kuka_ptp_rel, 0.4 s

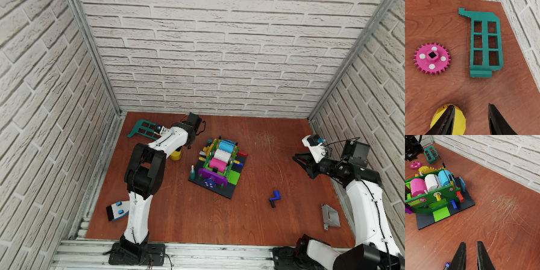R joints -20 65 59 -45 -47 -43, 305 -284 251, 64 54 -54, 64 -76 0, 15. L joints -22 121 94 -45 -41 -93, 471 233 111, 46 52 -72, 88 -32 34, 40. Camera -111 93 905, 61 -2 -79, 2 -100 4

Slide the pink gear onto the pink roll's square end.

R: GRIP(14.8)
L: PTP_REL {A1 2.58, A2 2.82, A3 -2.01, A4 -1.32, A5 -0.26, A6 4.15}
L: GRIP(40.9)
